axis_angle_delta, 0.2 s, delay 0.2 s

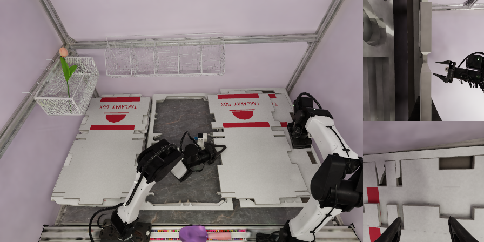R 394 -399 133, 19 -31 -93, -98 -7 -18, 62. L 367 -86 72, 47 -88 -3, 1 -3 100, 7. Camera -93 46 876, 60 8 -79, 9 -100 -3

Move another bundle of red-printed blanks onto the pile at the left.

right position: 0.5 -0.4 4.0; rotation: 0.69 -0.69 0.22 19.7; gripper: 4.9
left position: 0.0 0.0 4.5; rotation: -0.61 -0.79 0.02 4.2; gripper: 0.0
